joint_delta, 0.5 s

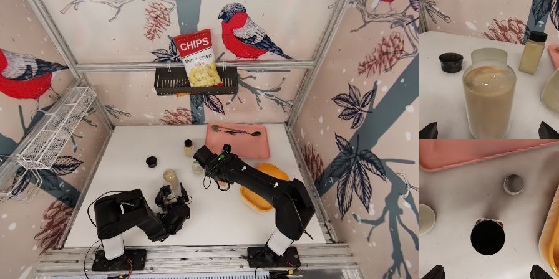R joints 46 94 78 -59 28 61, 304 -112 151, 48 -17 -86, -35 -94 -1, 72. L joints -63 107 21 56 -73 -34, 272 122 70, 97 21 -14, 22 -97 8, 86. Camera -124 -55 883, 65 0 -76, -2 -100 -1

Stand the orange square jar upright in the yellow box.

R453543439622485454501 L500500500500500500501
